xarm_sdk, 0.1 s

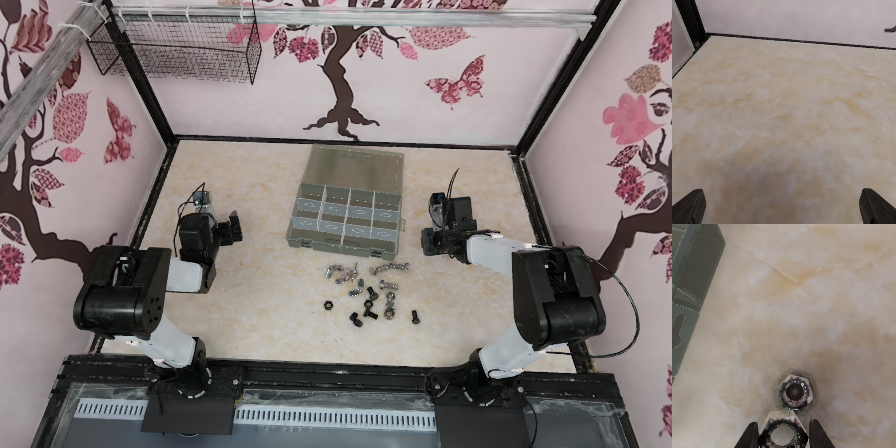R 361 -245 52, 56 9 -82, 17 -99 0, 27. L 387 321 93, 91 10 -39, 12 -99 1, 88. Camera -161 0 897, 55 1 -83, 3 -100 0
right.set_servo_cartesian([361.4, -245.4, 51.8, 179.9, -34.5, 9.7])
right.set_gripper_position(258)
left.set_servo_cartesian([386.9, 320.8, 92.7, 177.9, -66.9, 8.8])
left.set_gripper_position(850)

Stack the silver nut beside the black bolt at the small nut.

right.set_servo_cartesian([366.8, -247.8, 48.9, 179.9, -34.4, 9.6])
right.set_gripper_position(207)
left.set_servo_cartesian([387.0, 320.9, 92.9, 177.9, -66.9, 8.8])
